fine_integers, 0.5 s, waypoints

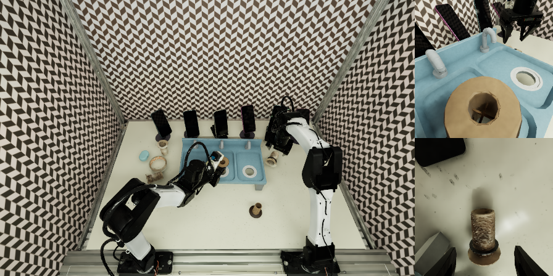R 459 -265 80, 9 -8 -99, -55 -84 2, 61. L 345 13 126, 65 -69 -33, -73 -68 0, 27. Camera -117 67 892, 63 1 -78, 0 -100 -1
45903,-26474,7996,29579,-8819,1661,6143,34539,1341,12607,20578,-8883,14598,2744

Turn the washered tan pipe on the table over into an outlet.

45966,-26459,8268,29630,-8788,1776,6228,34546,1329,11086,20920,-8955,14140,965
